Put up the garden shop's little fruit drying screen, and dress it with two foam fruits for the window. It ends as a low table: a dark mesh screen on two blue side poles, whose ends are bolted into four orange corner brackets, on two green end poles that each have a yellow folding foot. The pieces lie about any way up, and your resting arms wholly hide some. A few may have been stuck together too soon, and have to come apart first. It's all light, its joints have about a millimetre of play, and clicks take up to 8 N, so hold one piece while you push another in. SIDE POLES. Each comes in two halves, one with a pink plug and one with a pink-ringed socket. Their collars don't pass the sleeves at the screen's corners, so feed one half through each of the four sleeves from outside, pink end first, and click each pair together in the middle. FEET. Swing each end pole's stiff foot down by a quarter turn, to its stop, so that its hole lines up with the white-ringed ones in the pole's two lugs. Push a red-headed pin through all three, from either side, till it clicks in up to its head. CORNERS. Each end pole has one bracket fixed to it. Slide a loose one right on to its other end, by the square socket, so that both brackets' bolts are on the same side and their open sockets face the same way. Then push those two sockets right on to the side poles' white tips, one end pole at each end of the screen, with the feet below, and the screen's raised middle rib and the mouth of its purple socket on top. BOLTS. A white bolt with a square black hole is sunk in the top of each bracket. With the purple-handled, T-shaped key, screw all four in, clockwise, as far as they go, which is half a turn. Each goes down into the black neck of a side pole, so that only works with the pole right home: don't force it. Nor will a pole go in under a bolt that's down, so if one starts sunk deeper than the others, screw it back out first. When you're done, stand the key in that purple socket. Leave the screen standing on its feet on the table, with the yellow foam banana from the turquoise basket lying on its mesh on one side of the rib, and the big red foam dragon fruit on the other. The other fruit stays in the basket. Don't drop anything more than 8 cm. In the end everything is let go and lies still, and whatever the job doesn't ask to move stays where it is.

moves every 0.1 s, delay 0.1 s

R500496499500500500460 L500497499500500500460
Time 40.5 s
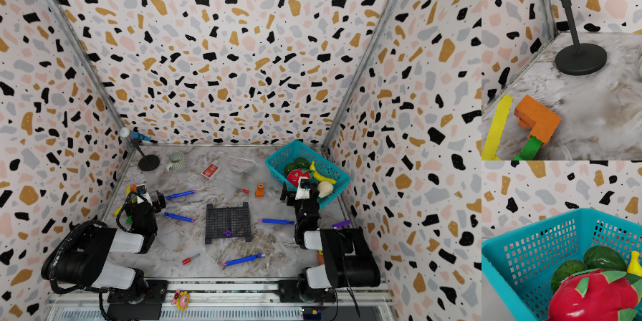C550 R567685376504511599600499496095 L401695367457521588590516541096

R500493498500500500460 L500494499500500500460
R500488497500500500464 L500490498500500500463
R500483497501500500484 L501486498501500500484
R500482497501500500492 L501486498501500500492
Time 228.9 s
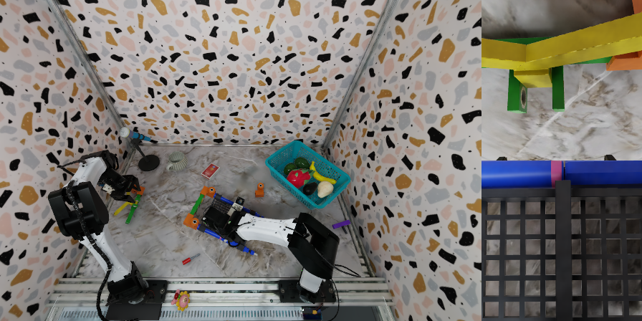C550 R493708341492586551590529467008 L390702367526597501512496599057

hold
hold
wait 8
R502500501501500498493 L494501500502499502500
R504501501501501497493 L489502499503498504500
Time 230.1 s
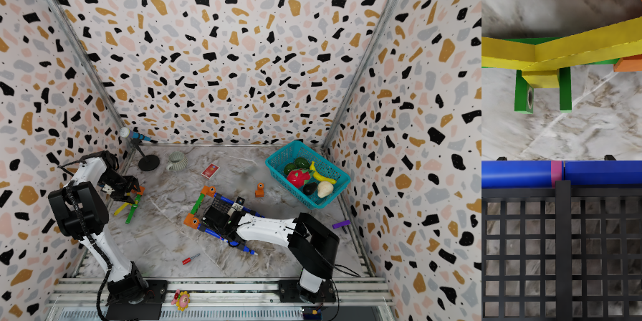C550 R493707341492585552590528467008 L390703367526597500512497599057

R507503502502501495493 L484502498503497506500
R508504502502502494493 L481499500505496507500
R506504502502502496493 L487501503506497506500
R505505502502501497493 L493504505506499505500
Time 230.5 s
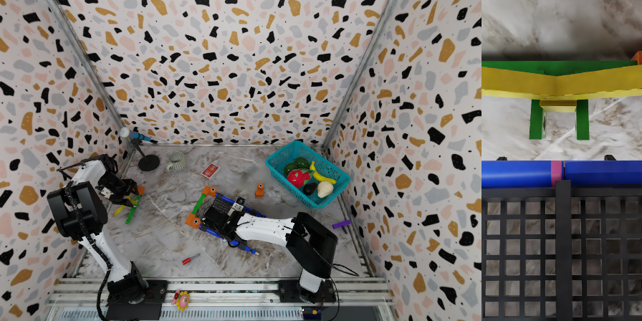C550 R495709342497585553591525466008 L387707365523597499509499600057

R503505501 L498506507506500504500
R502506501 L499505509506500503500
R502506500 L498503509505500503500
R502507500 L499501509505500503500
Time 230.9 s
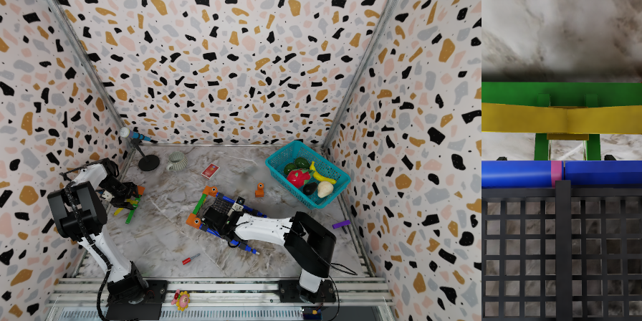C550 R495709343497585553591524466008 L386711365521598501508497600057

R502507499 L500502508504500502500
R502507499 L501504506503500502500
R503507499 L502503506503500502500
R504507499 L502504506503501502500
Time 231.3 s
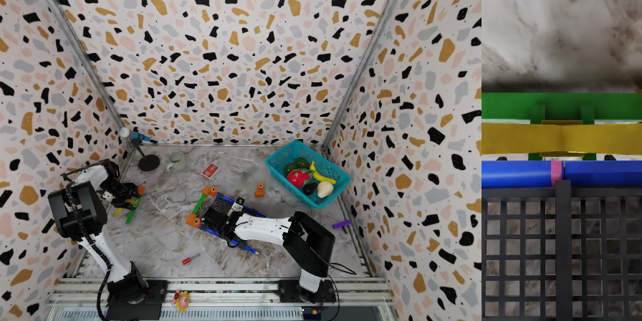C550 R494709343497584553591525466008 L386713365521598502507496600057

R504506498 L503505506503501501500
R504506498 L502503506503501501500
R504506498 L502501506
R503504498 L502499506
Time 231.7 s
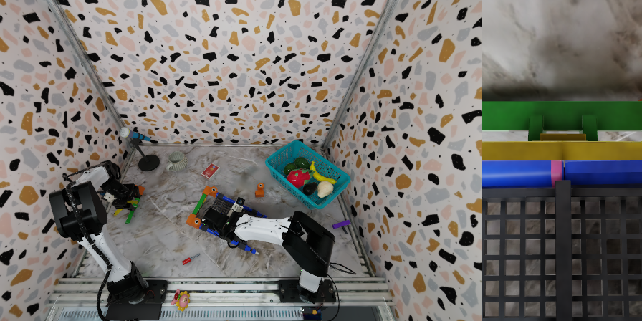C550 R495711343497584554591525466008 L386714365520598503507495600057

R501502499 L502498505
R501502499 L502498505
R501502499 L503498504
R501502499 L502498504
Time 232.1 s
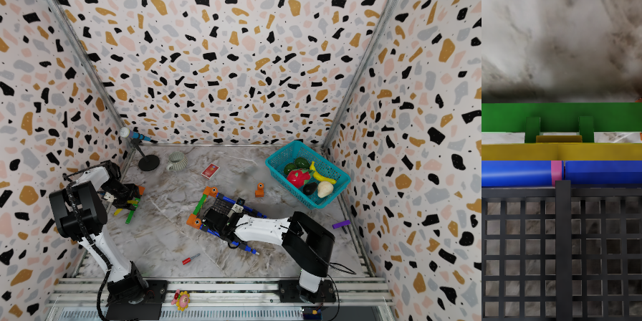C550 R495711343497584554591525466008 L386715366520598504508495600057

R501501499 L502499503
R501501499 L500499502
R501501499
R501501499
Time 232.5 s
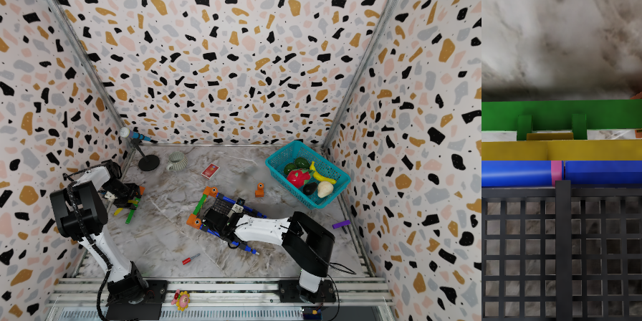C550 R495711343497584554591525466008 L387715366520598504508494599057

R501501499
R501501499
R501501499
R501501499
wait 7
R501501499499500500516 L500499500500500500466
R501501499499500500516 L500499500500500500466
R501501499499500500513 L500499500500500500481
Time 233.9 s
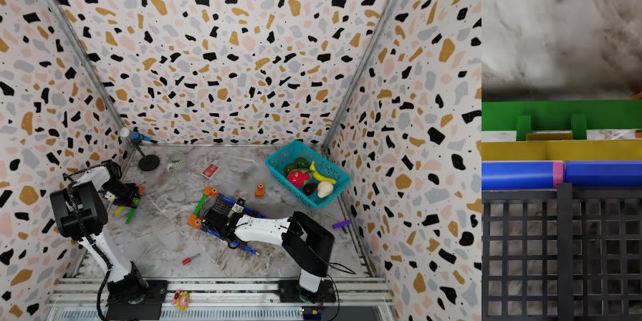C550 R495711343497583555590526466022 L387715366519598504508494600036

R501502498 L500499501500500501489
R501502497 L500499501500500501489
R501502497 L500499501500500500489
R501502497
R501502497
R501502498
R501502498
R501502498
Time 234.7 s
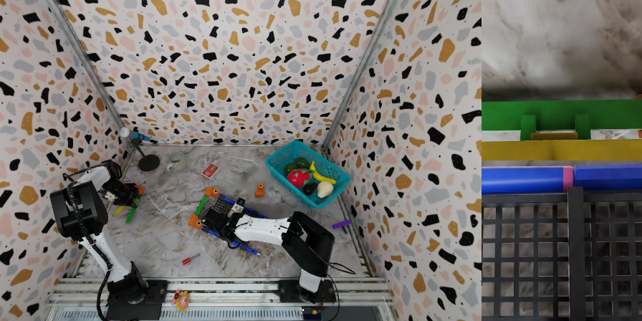C550 R495711343497584555590526465023 L387715366520598504508494600036

R501501498
R501501498
hold
hold
